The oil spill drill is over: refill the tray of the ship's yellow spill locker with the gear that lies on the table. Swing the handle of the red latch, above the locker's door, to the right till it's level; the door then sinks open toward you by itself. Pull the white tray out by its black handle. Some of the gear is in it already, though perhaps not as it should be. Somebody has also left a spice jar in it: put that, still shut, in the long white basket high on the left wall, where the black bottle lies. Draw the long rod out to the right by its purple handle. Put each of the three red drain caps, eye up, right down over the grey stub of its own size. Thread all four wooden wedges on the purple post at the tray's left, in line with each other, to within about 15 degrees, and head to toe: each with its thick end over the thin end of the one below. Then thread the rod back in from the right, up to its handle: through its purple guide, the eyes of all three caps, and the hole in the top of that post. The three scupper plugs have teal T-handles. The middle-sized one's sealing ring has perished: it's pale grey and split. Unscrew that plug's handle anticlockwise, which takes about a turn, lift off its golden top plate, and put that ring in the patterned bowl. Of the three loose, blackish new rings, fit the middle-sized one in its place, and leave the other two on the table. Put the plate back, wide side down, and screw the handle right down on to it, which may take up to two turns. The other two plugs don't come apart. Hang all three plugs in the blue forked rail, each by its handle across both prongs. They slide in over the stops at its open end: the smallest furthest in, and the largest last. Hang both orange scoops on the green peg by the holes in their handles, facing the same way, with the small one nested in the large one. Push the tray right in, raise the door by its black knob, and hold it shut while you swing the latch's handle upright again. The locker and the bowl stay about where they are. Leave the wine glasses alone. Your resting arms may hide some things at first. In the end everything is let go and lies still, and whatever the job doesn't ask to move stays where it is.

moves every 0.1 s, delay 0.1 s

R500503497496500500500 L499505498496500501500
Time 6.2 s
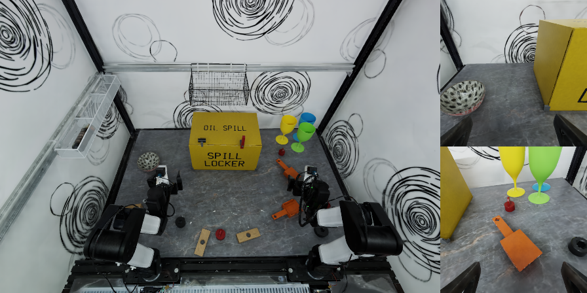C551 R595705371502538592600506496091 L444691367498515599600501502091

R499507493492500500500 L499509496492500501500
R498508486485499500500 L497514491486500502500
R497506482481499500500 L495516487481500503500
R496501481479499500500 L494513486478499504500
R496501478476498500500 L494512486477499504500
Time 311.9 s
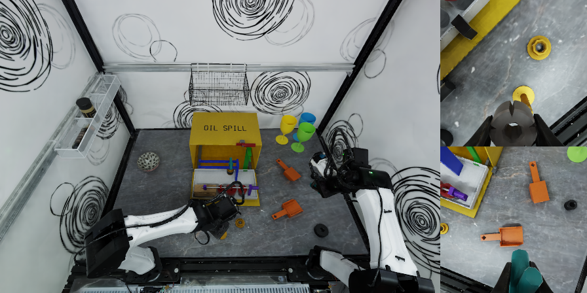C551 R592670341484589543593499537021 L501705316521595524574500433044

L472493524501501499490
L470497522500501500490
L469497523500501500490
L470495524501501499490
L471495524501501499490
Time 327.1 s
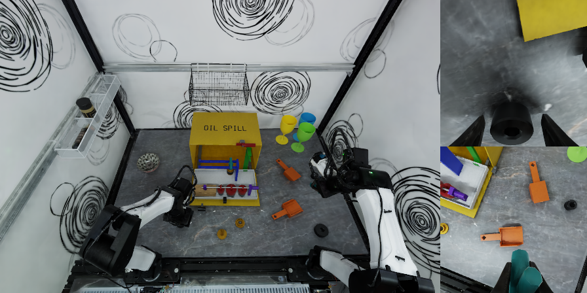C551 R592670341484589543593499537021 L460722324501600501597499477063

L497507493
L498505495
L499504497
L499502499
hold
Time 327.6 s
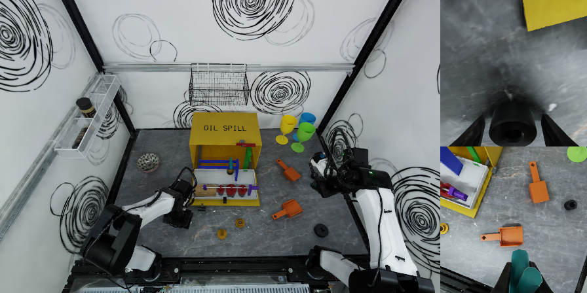C551 R592670341484589543593499537021 L459724322500600500597500476063

hold
hold
L500500500499500500470
L500500500499500500470
L500500500500500500484
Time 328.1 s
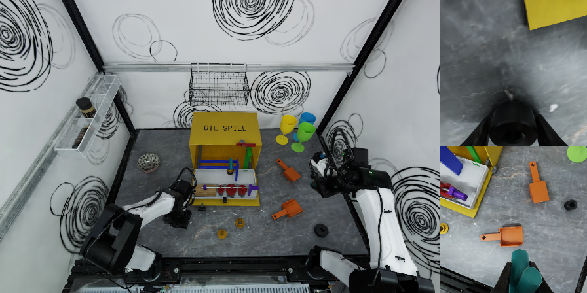C551 R592670341484589543593499537021 L459724322500600500597500477046

L500499500500500500490
L500499500500500500490
L500500500500500500490
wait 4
L499494498499500500490
L498489495498500501490
L508478493498497501490
L519468492499494500490
L532466493501494499490
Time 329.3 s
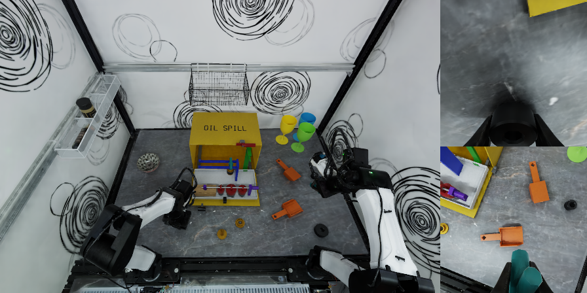C551 R592670341484589543593499537021 L459723320498600497597501477044

L537470491501494499490
L533478489499494500490
L533480489499494500490
L534481491499495500490
L535481491499496500490
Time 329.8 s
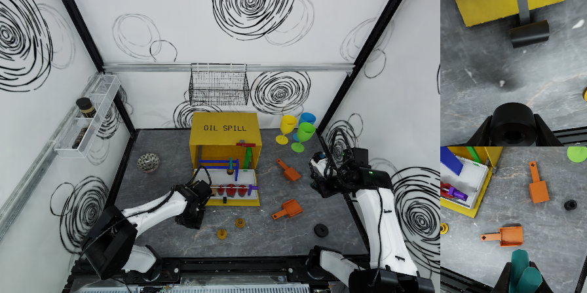C551 R592670341484589543593499537021 L475713317499600500597501478044

L537482492499497500490
L538482492500497499490
L530486494500497499490
L529487494500497499490
L528489494
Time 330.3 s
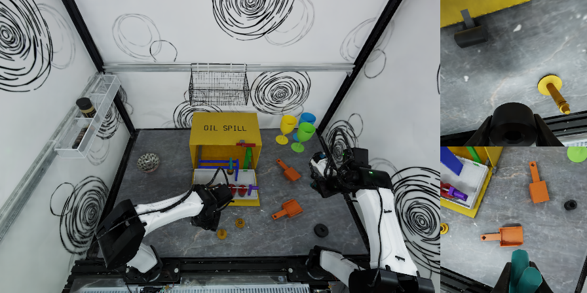C551 R592670341484589543593499537021 L490707315500600501597501477044

L524491496
L522494496500499499490
L519495497
L519496497
L516496498
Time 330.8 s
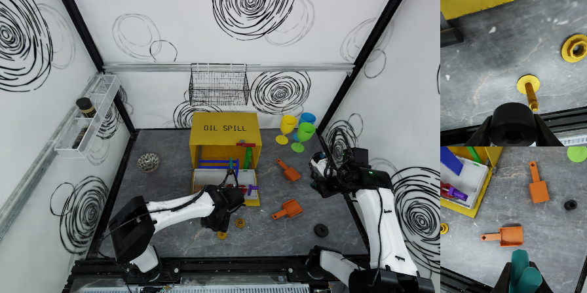C551 R592670341484589543593499537021 L499706313500600501597501477044

L513497499500499498490
L511498499
L512499499
L514500500
L515499501
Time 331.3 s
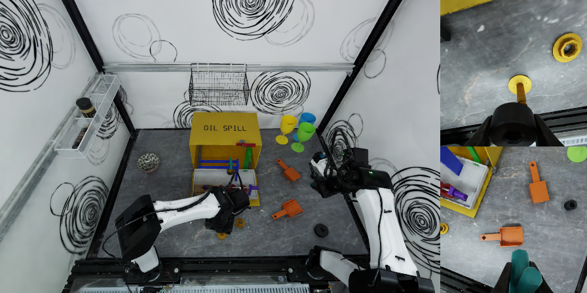C551 R592670341484589543593499537021 L502707312499600500598501478044

L513499501501501498490
L511500500
L508499500
L507498501
L505498501
